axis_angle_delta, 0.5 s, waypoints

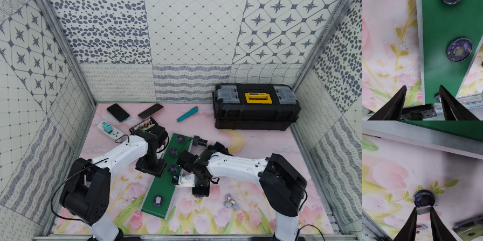R 206 -24 38, 0 -1 -100, 99 -13 0, 22. L 263 175 86, -1 1 -100, -35 -94 0, 60. Camera -111 59 887, 64 0 -77, 0 -100 0

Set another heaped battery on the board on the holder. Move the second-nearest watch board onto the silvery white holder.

right position: 0.1 -0.2 -1.0; rotation: 0.12 0.26 -0.96 1.2; gripper: 1.8
left gripper: 5.9
